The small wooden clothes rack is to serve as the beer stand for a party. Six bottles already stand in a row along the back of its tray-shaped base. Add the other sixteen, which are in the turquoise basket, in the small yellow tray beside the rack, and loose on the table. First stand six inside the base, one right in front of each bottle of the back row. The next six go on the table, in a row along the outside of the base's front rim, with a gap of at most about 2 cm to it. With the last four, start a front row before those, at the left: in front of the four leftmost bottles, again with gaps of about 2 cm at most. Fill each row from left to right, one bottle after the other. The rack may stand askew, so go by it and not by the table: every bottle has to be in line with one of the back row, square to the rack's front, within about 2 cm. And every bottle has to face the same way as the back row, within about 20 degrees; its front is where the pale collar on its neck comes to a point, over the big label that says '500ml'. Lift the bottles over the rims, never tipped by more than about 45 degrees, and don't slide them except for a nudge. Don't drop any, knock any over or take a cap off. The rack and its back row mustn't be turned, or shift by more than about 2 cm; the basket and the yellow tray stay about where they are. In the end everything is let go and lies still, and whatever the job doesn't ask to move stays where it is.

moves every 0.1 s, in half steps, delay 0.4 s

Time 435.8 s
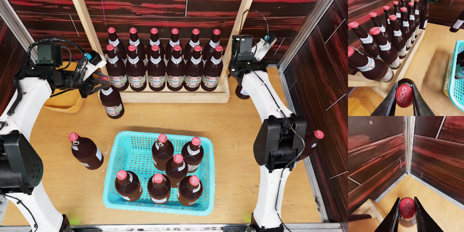C562 R588663401568544559566499425029 L448664372573555541547504412029

R504452502516504498490 L496510501
R504452502516504498490 L496510501
R504454502516504498490 L496510501
R504454502516504498490 L496510501
R504454502514504499490 L497510500
R500448500512496499490 L497510500
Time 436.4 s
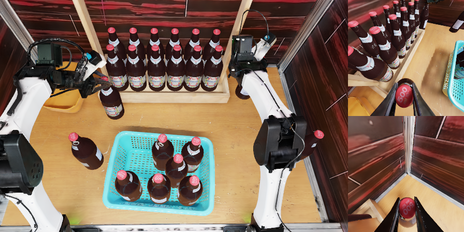C562 R588663401568544559566499425029 L448664372573555541547503412029

R498444497510490500490 L497510500
R494442495507484500490 L497508500
R494448495506484501490 L497508500
R492460493501484502490 L497508500
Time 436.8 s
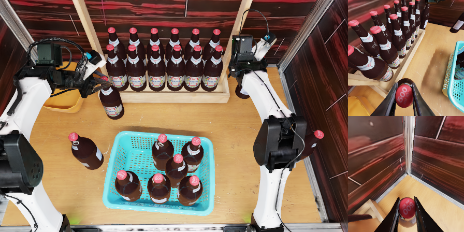C562 R588662401568543559566500425029 L448664372572556541548502412029

R491476492500484503490 L497508500
R489490488495482504490 L499508498
R487494490494484502490 L499508498
R488494494497486502490 L499508498
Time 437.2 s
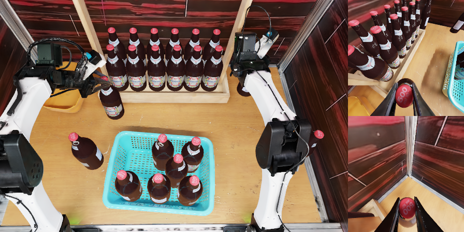C562 R588657400566542562568500427029 L448664372572556541548502412029

R490490497500490503490 L499508498
R492490499501490504490 L500508500
R493488500501492504490 L500508500
R493488500501492504490 L500508500
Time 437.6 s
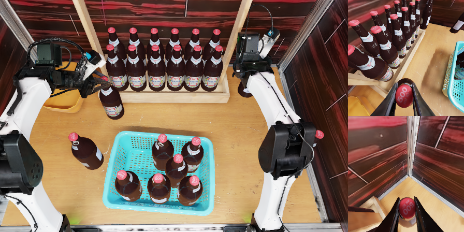C562 R587655398564542564572498430029 L447664372572555541548502412029

R493488500502492503490 L500508500
R494488499502494503490 L500508500
R496492498 L500508500
L500508500
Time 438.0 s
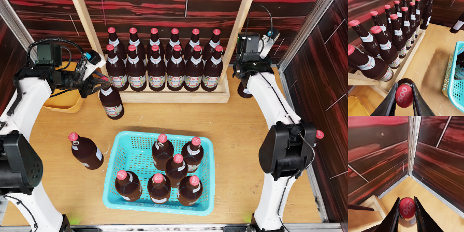C562 R587656398563543565573498432029 L447664372572555541548502412029

R500504503 L500508500
R500508503 L500508500
R501508502 L500508500
R501506502 L500508500
